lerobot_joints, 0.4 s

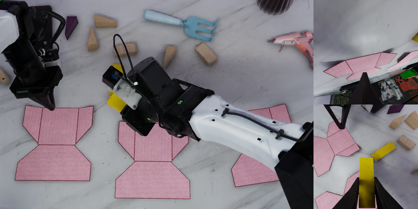R joints 46 106 68 -16 -6 -9, 307 44 77, 31 49 -81, 84 -54 -1, 29. L joints -4 127 98 -84 16 2, 328 230 48, -39 -24 -89, -1 -96 26, 0. Camera -3 -1 850, 38 -2 -92, -1 -100 2
{"right_j1.pos": 45.7, "right_j2.pos": 106.3, "right_j3.pos": 68.3, "right_j4.pos": -16.2, "right_j5.pos": -6.4, "right_j6.pos": -9.0, "right_grip.pos": 31, "left_j1.pos": -4.2, "left_j2.pos": 127.3, "left_j3.pos": 98.3, "left_j4.pos": -83.5, "left_j5.pos": 15.6, "left_j6.pos": 1.7, "left_grip.pos": 0}

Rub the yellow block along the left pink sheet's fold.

{"right_j1.pos": 52.4, "right_j2.pos": 113.2, "right_j3.pos": 78.0, "right_j4.pos": -19.3, "right_j5.pos": -7.5, "right_j6.pos": -10.7, "right_grip.pos": 0, "left_j1.pos": -4.2, "left_j2.pos": 127.3, "left_j3.pos": 98.3, "left_j4.pos": -83.5, "left_j5.pos": 15.6, "left_j6.pos": 1.7, "left_grip.pos": 0}
